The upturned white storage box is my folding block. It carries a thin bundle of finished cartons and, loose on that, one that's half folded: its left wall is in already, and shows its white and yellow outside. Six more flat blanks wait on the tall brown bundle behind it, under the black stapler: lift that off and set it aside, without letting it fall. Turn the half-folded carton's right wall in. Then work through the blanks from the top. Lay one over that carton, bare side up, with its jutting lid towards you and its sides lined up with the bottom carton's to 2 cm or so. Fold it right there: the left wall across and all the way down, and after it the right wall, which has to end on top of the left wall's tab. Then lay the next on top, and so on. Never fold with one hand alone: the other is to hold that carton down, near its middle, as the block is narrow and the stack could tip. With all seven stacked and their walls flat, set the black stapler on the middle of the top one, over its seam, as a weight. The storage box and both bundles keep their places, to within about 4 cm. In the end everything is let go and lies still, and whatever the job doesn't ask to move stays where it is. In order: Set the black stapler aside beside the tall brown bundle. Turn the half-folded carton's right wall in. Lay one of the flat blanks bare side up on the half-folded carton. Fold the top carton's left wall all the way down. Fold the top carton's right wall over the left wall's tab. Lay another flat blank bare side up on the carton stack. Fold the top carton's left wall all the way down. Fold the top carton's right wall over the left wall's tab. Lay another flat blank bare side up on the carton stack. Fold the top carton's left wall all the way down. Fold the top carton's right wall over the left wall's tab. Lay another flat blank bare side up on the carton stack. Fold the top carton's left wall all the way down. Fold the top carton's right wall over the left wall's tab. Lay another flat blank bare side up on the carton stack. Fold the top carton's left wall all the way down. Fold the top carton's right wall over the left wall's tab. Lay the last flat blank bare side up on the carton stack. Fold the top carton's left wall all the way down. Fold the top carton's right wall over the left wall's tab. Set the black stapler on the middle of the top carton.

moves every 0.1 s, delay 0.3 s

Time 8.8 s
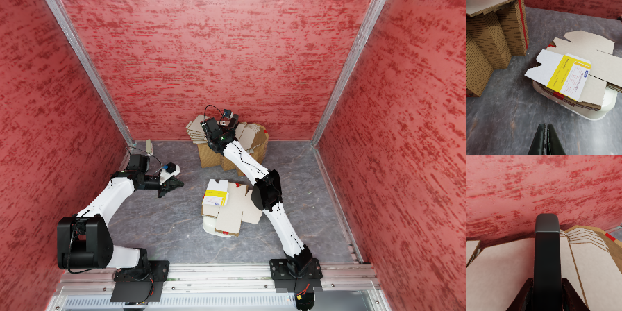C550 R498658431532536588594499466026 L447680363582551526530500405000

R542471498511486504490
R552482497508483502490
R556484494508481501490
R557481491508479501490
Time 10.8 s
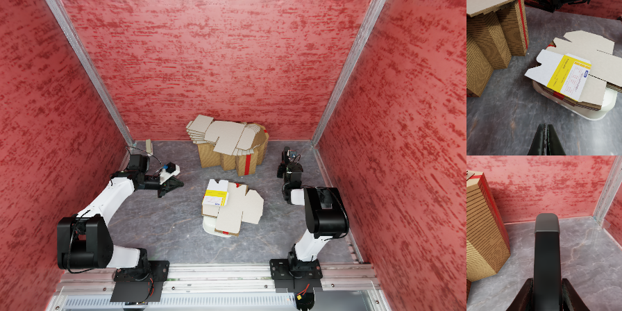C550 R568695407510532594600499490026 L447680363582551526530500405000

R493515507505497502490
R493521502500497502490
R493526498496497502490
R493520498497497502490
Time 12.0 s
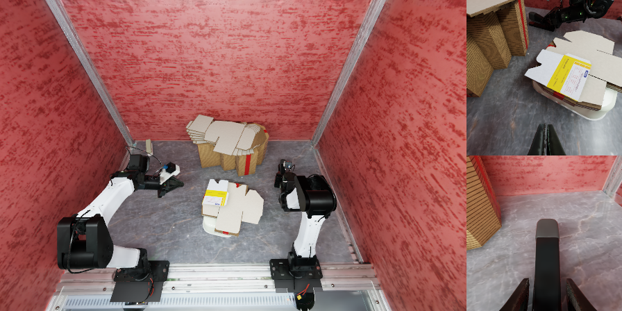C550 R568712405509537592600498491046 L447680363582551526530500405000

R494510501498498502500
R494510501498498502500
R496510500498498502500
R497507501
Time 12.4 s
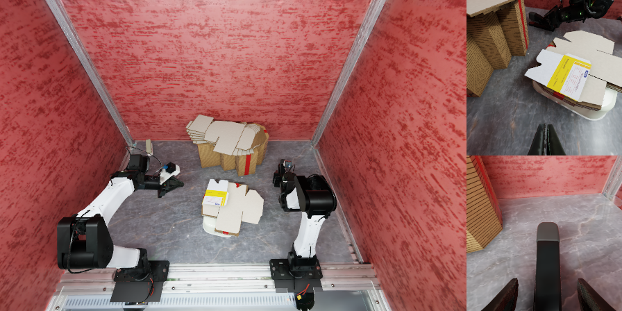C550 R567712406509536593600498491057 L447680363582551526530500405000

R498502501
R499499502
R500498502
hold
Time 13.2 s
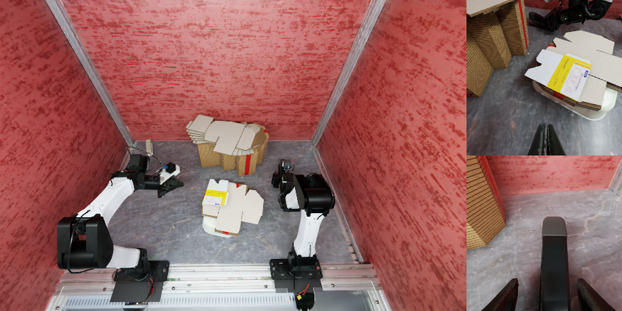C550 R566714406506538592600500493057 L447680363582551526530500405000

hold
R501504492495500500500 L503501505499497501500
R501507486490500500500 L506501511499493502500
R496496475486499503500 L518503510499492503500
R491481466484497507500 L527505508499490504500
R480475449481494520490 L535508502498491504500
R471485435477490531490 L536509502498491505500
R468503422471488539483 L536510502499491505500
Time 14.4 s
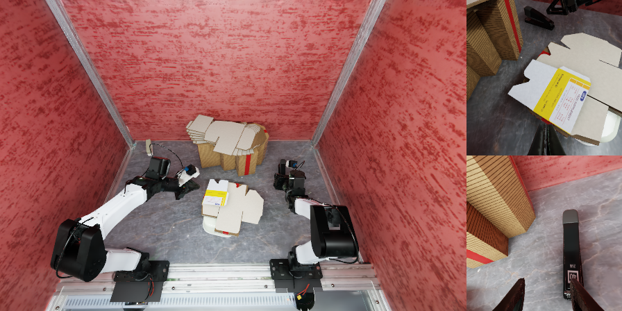C550 R559700390485551585596527501040 L465682361577557527533500406000

R465501418472483543489 L535518502501496503500
R472498429477488540485 L524521505501497501500
R479495440480493538491 L515522505502498500500
R477503463488499527490 L506526505
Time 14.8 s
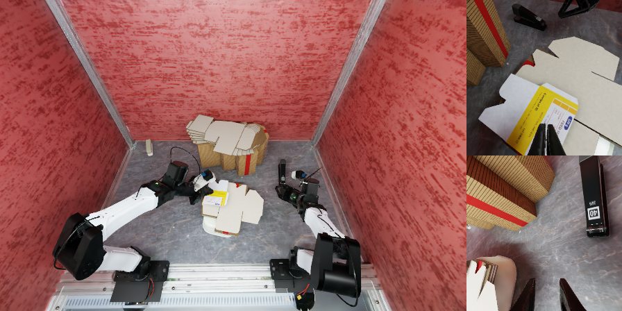C550 R554699370455556569579562501019 L480685357575560526532501405000

R472510481495503517500 L502528505501499500500
R463518488498502509500 L498529502499498502500
R465517494501502504500 L496529500497498504500
R475516494501500501500 L486537492492497508500
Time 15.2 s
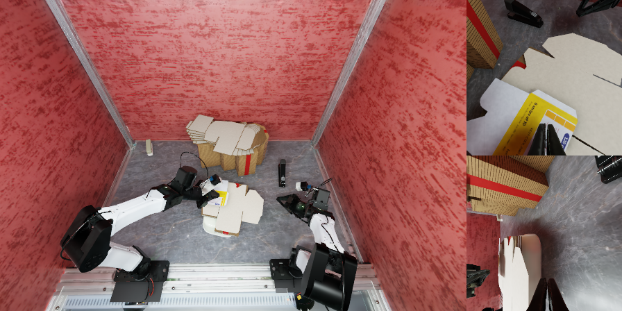C550 R551700357437549560556583490000 L484691356575561526532501405000

R482517489499498500500 L477545485488497512500
R492510492 L479539487490497510500
R498507495 L483533488491498509500
R500504497 L483533488491498509500
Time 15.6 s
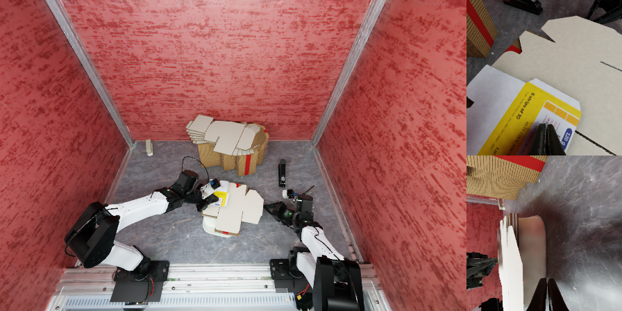C550 R538707352431548555551585490000 L483698355573564524533499406000

R501504497 L483533488490497509500
R501505496 L483533488490497509500
R501505496 L483533488490497510500
R500504496 L483533488490497510500
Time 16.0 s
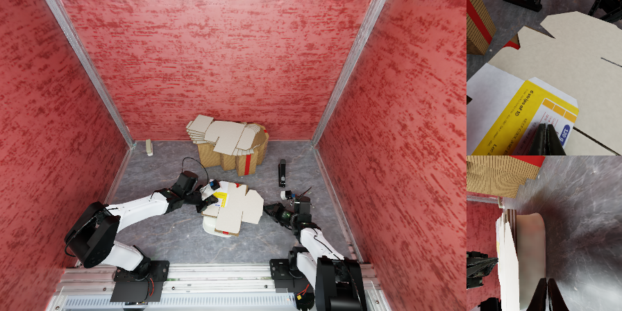C550 R537707352431547554551585491000 L483699354573564524533499406000

R500502497 L483533488490497510500
R500502498 L483533488490498510500
R500502499 L483533488490498509500
R500502499 L483533488490497509500
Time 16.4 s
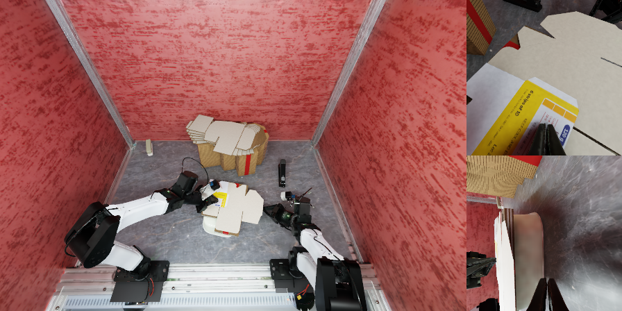C550 R537708351431548555551585490000 L483699354573564524533499405000

L483533488490497509500
L483533488490497510500
L483533488490497510500
R498503502496503500500 L483533488490497510500
R496504504494506499500 L483533488490497510500
R492500501490507498500 L483533488490498510500
R491494499488509497500 L483533488490498510500
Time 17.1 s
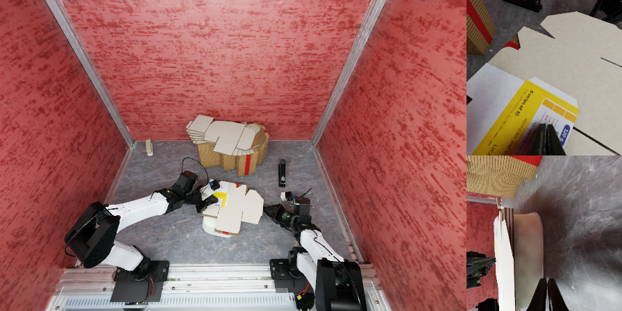C550 R537709351432548555552585490000 L483699354573564524533499405000

R495474505491512494500 L483533488490497510500
R501457512495516492500 L483532489491497509500
R495446521499520491500 L483532489491497509500
R485443526502521492500 L484533487490498509500
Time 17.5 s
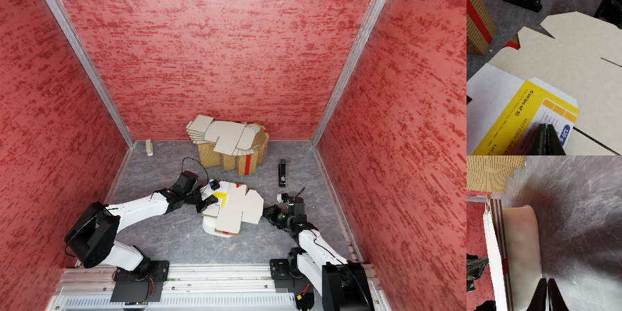C550 R533710349434556551555582482000 L483699354573564524533499405000

R471455525502519494500 L484533487490498510500
R464464526502519496500 L484533487490498510500
R458481523500517497500 L484533487490498510500
R452488523501515499500 L484533488490498509500
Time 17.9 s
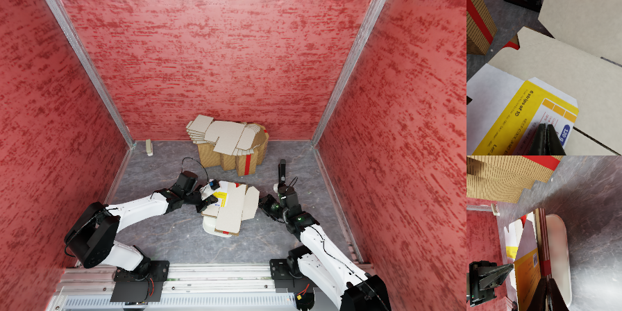C550 R525692353443558558560578480000 L483699354573564525533499406000

R457501519501512500500 L484533488490498509500
R461509515502509502500 L484533488490498510500
R479516507501506501500 L484533487490498510500
R491519499499503500500 L484533487490498510500
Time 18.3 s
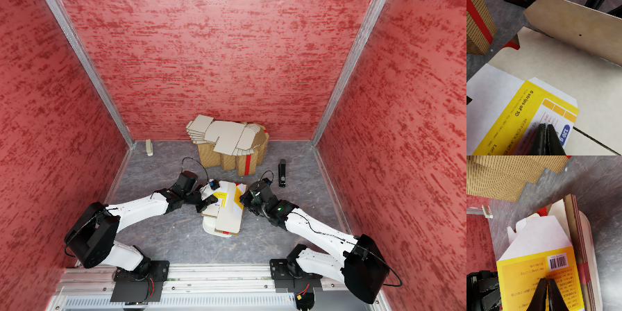C550 R509692355452567557566570473000 L483699354573564525533499406000

R510525489495502495500 L484533488490498509500
R523537479491502489500 L484533488490498509500
R522535480490501489500 L484533488490498510500
R522534481490501489500 L485532488490498509500
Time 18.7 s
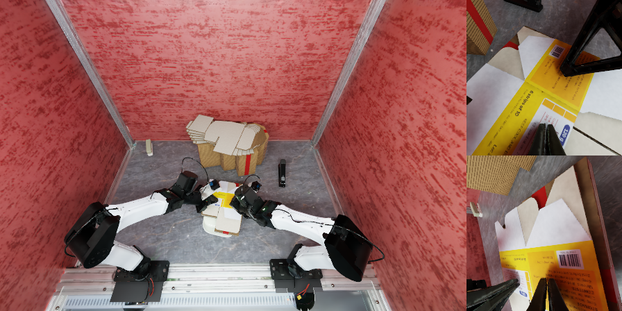C550 R502699355455569556568568471000 L483699354573564525533499406000

R521533482489501489500 L485532488490498509500
R521533482489501489500 L485532488490498509500
R521533482488501488500 L485532488490498509500
R521533482488501488500 L485532488490498509500
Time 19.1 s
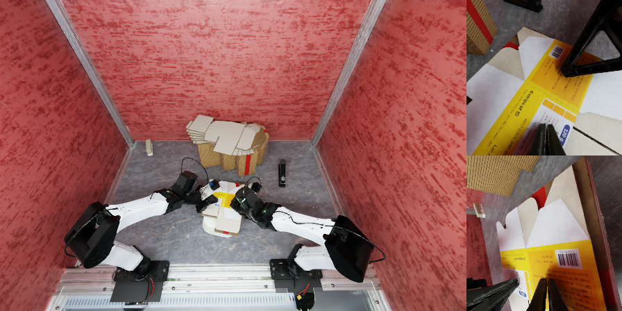C550 R502699355454567558567569472000 L483699354573564525533499406000

R521533482488501488500 L485532488490498509500
R521533482488501488500 L485532488490498509500
R513519488493499492500 L489513494496499507500
R504504494497497496500 L494494499501501504500
R521493483494495493500 L488475514515501510514
R538483473490493491500 L482457529528500515508
R555482469492492494500 L484444547543499515510
R560481472496492500500 L488437559554499513500
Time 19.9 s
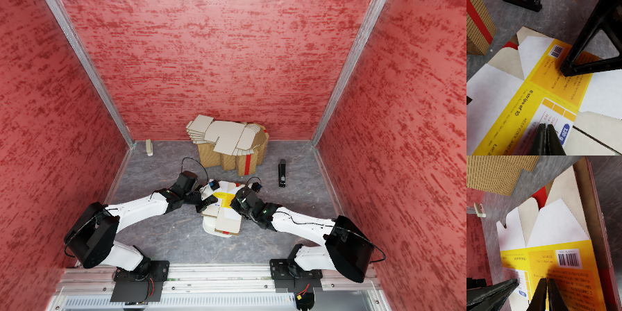C550 R502699354454568558567569473000 L482698354572565524532500405001

R558491473497492501500 L489445558556499513510
R555503471496491500500 L491448556557499512507
R545505476496492500500 L491446551557499512511
R538502480498493501500 L490446547557499511507
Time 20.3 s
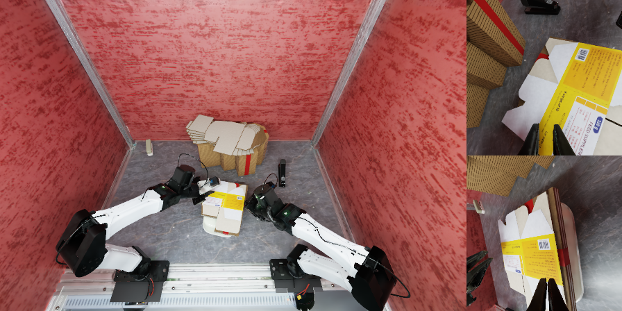C550 R518691349453569555569568473000 L478688364563564545528536411013

R529499486500495502500 L490444544558498511511
R524498490501497502500 L490442542558498511507
R517498495501500502500 L490446540557498511511
R513496499501502501500 L489448537556498511508
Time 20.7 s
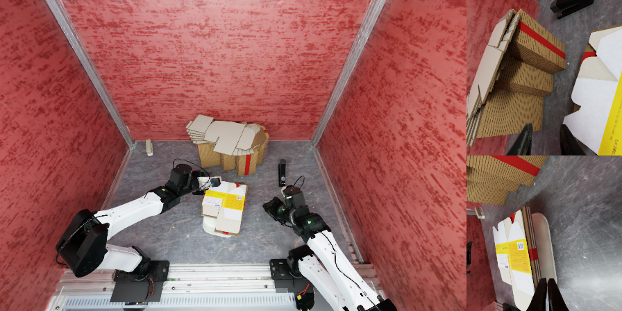C550 R536690345453568556567569472000 L476679376557544570517577438026

R505496500 L490460541548498510511
R501496499 L494472545540498510507
R499496500 L503486545523498505500
R499495500 L514490544511499500500
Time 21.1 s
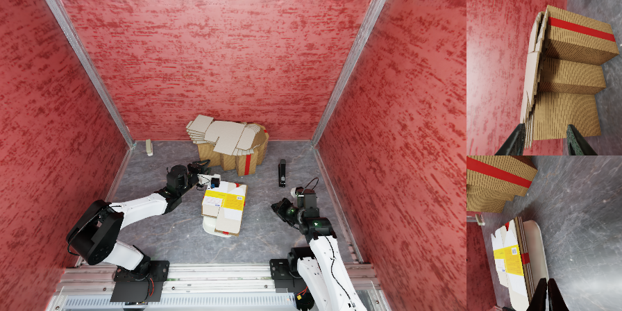C550 R544690345456568558566569470000 L473674388553517583503597478040

R499495500 L518480535508500496500
R499495500 L516476529508500495500
R499495501 L511480519506500496480
R499495501 L508484514505500496480
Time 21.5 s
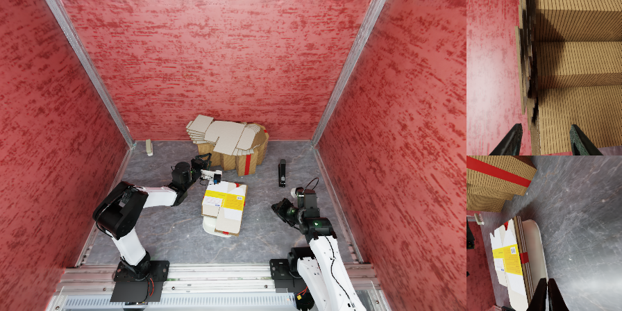C550 R544690344455568558566569470000 L474678401551510586494599492045

R500496501 L505486509505500497489
R500496501 L503488506504500497500
R500496501 L503488505504500497500
R500497501 L503487504504500497500
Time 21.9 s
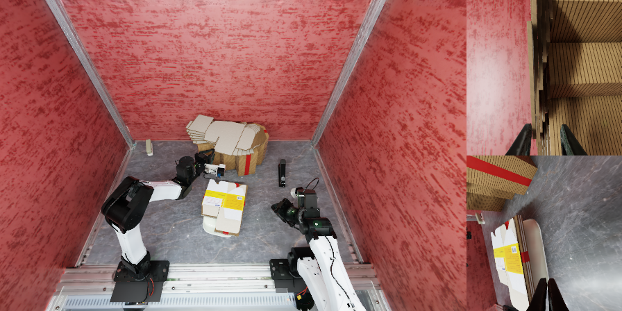C550 R544690344455568558566569470000 L477676407551507586495600495026

R500497501 L503487504504500497500
L502487505504500497500
L502489504504500497500
L501492503503500498500
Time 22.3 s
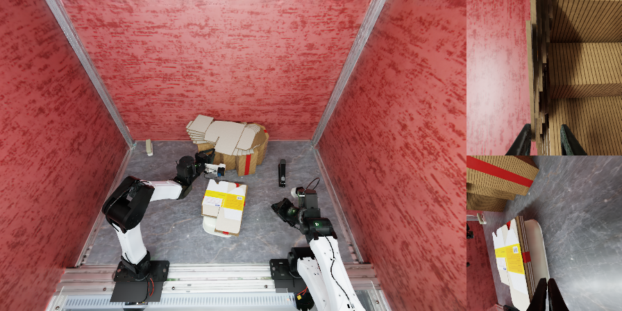C550 R544689344454567558565570471000 L477676407551507586495600495026

L501494501502500498500
L500495500
L500496500
L500498500
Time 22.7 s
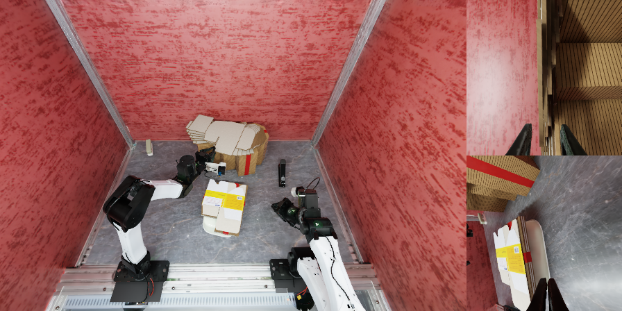C550 R544688345454567559565570471000 L477674408551504586496600497026

hold
hold
hold
L499500500500500500474
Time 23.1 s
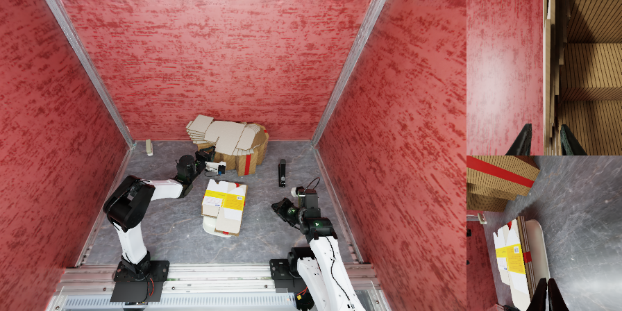C550 R544688344454567559565570471000 L478673408551503586498600498026

L500500500500500500474
L500500500500500500491
hold
hold
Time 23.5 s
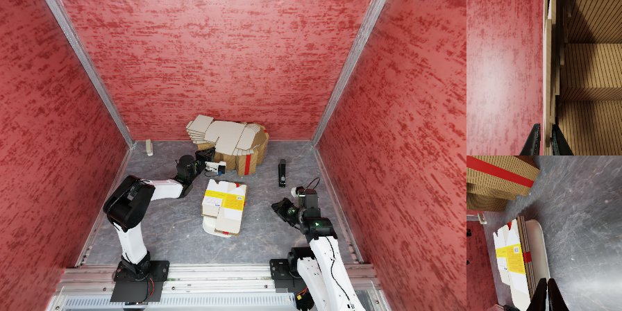C550 R544688344454567559565570471000 L478673408551502586498600499006

hold
L499500500500500501498
L499498500501500501498
L496483498501497501498
L493468496502495501498
L490466470502491500498
L487465445504487500498
L488478422503487500498
L486492417500486502498
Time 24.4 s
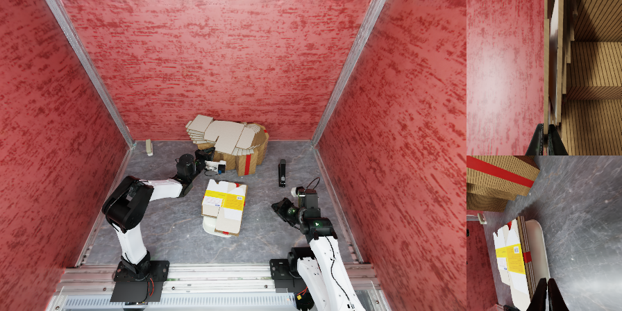C550 R544688344454567559565570471000 L477670408549503587498600498003

L481502420498484504498
L478506423497482505498
L477504425499483504498
L476504427499483504498
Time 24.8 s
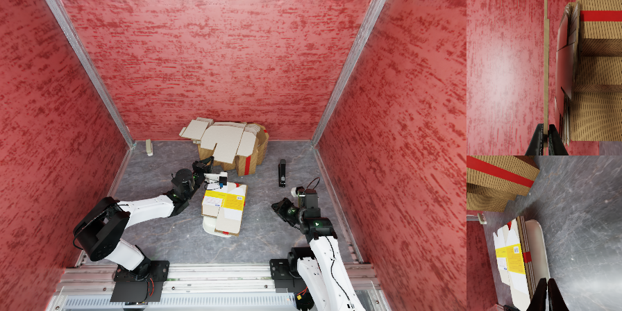C550 R544688345454567558565570471000 L478663383543501590499600500003

L477501433500484500498
L479498437500485497498
L483509442498489491498
L487522445497492487498
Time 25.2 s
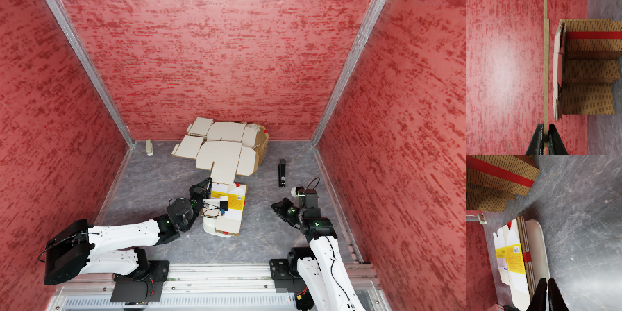C550 R544688345454567558565570471000 L478661355538501593498600500003

L491544460496496488498
L496558473496499489498
L495558487497499495498
L495550492498499498498
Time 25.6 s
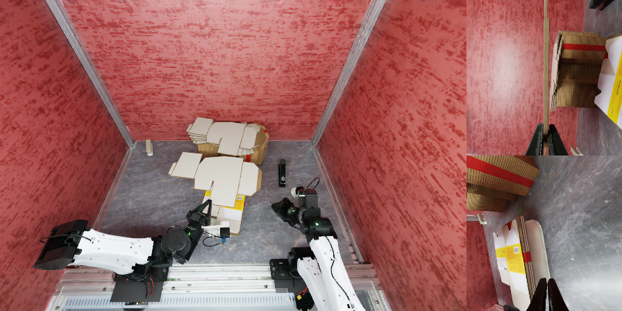C550 R544688345454567558565570471000 L480665333538499593504600499003

L494531495499500500498
L494523498500500503498
L492511500
L493505500
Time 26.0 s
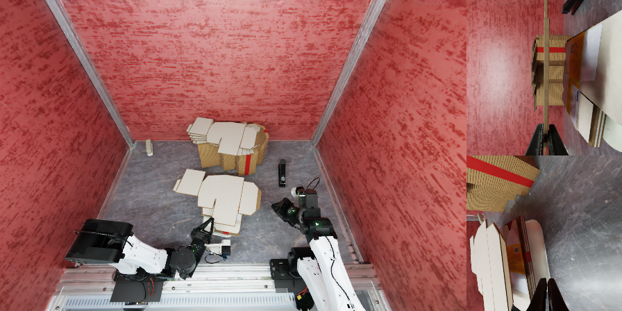C550 R544688345454567558565570471000 L481686327539504592498600497003

L493502500
L493501501
L493502501
L493503500
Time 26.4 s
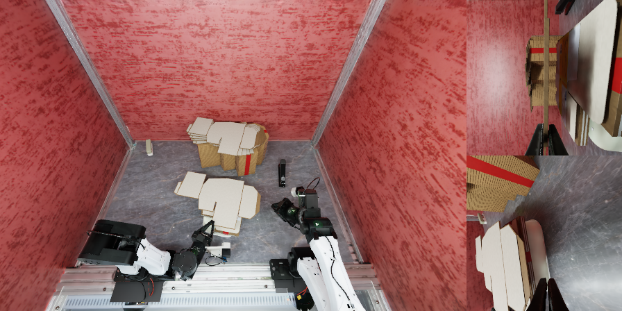C550 R544688345454567558565570471000 L481690327539505592496600497003

L494502500
L497500500
hold
hold
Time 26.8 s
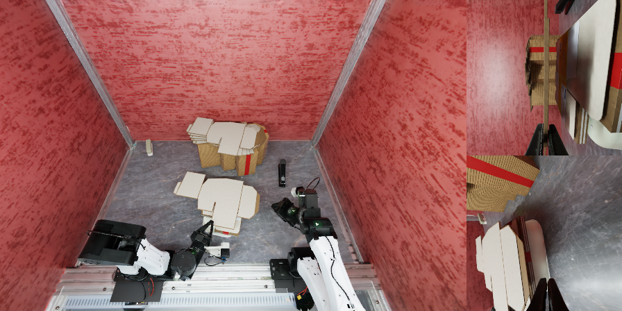C550 R544688345454567558565570471000 L480690327539505592496600497003

hold
hold
hold
hold
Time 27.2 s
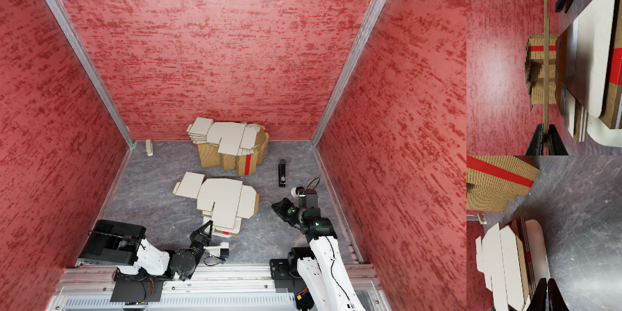C550 R544688345454567558565570471000 L479691327539505592496600497003

L500503500499500497498
L500506500498500494498
L500514500498500496498
L501522500497500498498
L500520500498500501498
L500516500499500502498
L500510500499500501514
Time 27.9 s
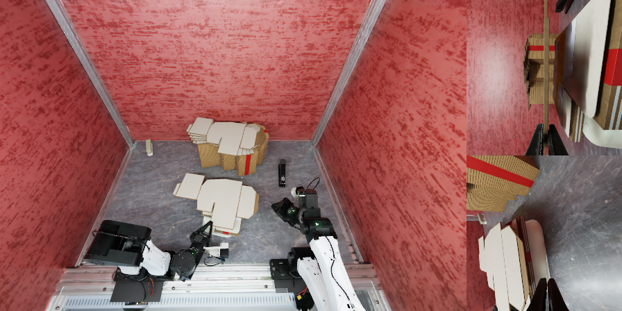C550 R544688345454567558565570471000 L479693327539505592498600496003

L500508500499500500508
L500506500499500500523
L500508500499500500515
L493516499498500505509
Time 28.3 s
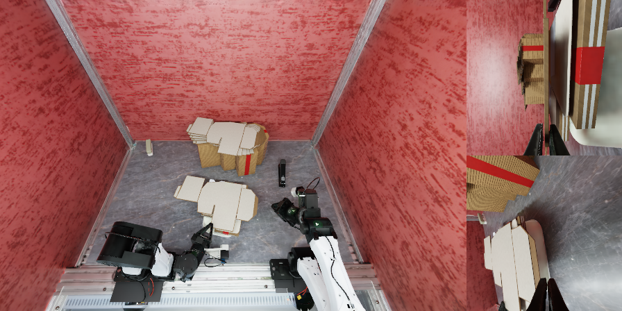C550 R544688345454567558565570471000 L479697327538506592495600495009

L485523498496500510500
L481525497491503511500
L480522497487506510500
L488518499481510504500
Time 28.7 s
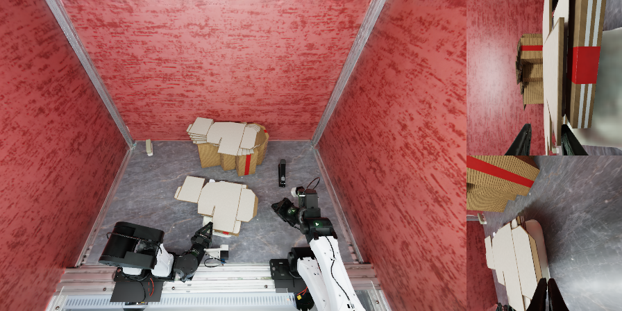C550 R544688345454567558565570471000 L478699327538507592495600494027

L495520501476514503500
L499519503470516500495
L501516501466519497495
L502507500465520492494
